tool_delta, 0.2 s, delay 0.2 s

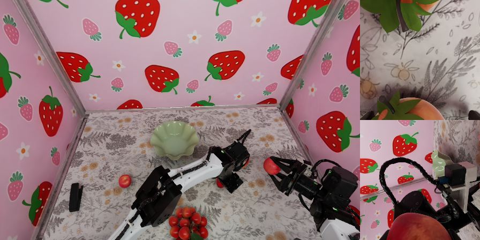R 307 603 324, -63 18 75, -9 95 -31, 52. L 183 784 361, 23 96 18, 59 1 -81, 90. Camera 804, -1 75 67, 100 2 0

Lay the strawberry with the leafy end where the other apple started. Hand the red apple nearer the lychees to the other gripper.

R500500500500500500489 L543497444496530497501
